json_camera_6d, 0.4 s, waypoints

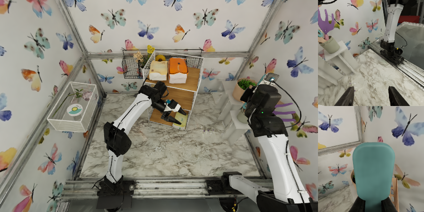R 455 -77 612, 55 -56 62, 83 42 -35, 20. L 112 60 670, 85 53 -7, -52 80 -29, 48. Camera 896, -1 -63 -77
{"right": {"position": [0.455, -0.077, 0.612], "rotation": [0.069, -0.713, -0.698, 0.834, 0.425, -0.351], "gripper": 0.020}, "left": {"position": [0.112, 0.060, 0.670], "rotation": [0.099, -0.279, -0.955, -0.524, 0.802, -0.288], "gripper": 0.048}}

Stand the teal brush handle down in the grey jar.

{"right": {"position": [0.497, -0.076, 0.622], "rotation": [0.143, -0.745, -0.652, 0.673, 0.556, -0.488], "gripper": 0.013}, "left": {"position": [0.112, 0.060, 0.668], "rotation": [0.096, -0.266, -0.959, -0.522, 0.807, -0.276], "gripper": 0.049}}
